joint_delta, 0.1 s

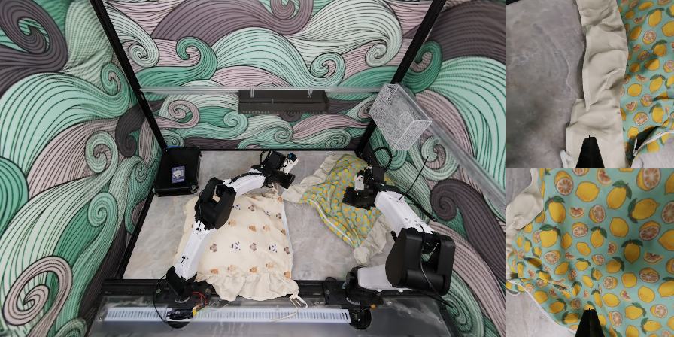R joints -11 80 55 -38 -8 9, 326 -347 117, 47 4 -88, -27 -94 -19, 0. L joints -40 135 108 -16 16 -3, 453 -127 92, 37 -66 -65, -74 -63 23, 0. Camera -153 45 866, 66 1 -75, 1 -100 -1

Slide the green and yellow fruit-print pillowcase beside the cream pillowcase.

R423478499439480499500 L481558563479478479500
